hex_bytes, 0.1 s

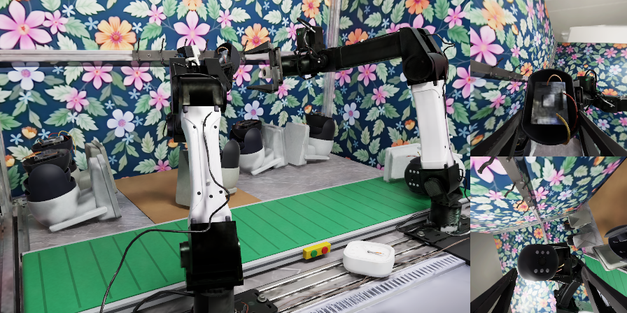R 43 60 1125, -99 11 0, 11 97 -21, 95. L -39 58 1071, 49 -49 72, 71 -26 -65, 73. Camera 411, 0 27 96, 100 -1 0

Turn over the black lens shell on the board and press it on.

7F47F88428317EA86E0147FA7FB8027FA7FE7F44FA
